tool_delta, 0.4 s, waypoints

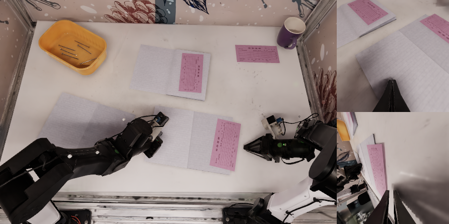R 303 839 229, -74 66 16, 63 75 -17, 7. L -4 836 276, 53 69 49, 68 0 -73, 0. Camera 854, 3 92 40, 100 -3 0

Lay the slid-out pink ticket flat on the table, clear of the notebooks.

R502488507513502499499 L491501502500496500500
